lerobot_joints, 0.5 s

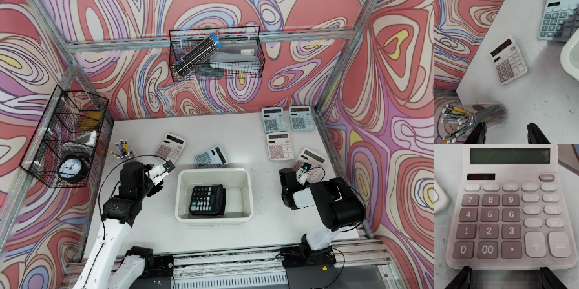R joints 10 96 21 27 39 36, 318 -355 15, 62 -54 -57, -66 -75 -1, 55. L joints -13 50 49 -34 -3 51, 289 245 236, 79 -14 -60, -57 -53 -63, 35. Camera -128 24 997, 56 -2 -83, -6 -100 -2
{"right_j1.pos": 9.7, "right_j2.pos": 95.8, "right_j3.pos": 20.8, "right_j4.pos": 27.0, "right_j5.pos": 39.0, "right_j6.pos": 35.7, "right_grip.pos": 58, "left_j1.pos": -12.8, "left_j2.pos": 50.3, "left_j3.pos": 48.8, "left_j4.pos": -34.3, "left_j5.pos": -2.5, "left_j6.pos": 50.9, "left_grip.pos": 37}

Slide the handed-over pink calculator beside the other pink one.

{"right_j1.pos": -1.1, "right_j2.pos": 98.1, "right_j3.pos": 17.8, "right_j4.pos": 44.9, "right_j5.pos": 26.3, "right_j6.pos": 18.6, "right_grip.pos": 59, "left_j1.pos": -12.8, "left_j2.pos": 50.3, "left_j3.pos": 48.8, "left_j4.pos": -34.3, "left_j5.pos": -2.5, "left_j6.pos": 50.9, "left_grip.pos": 38}
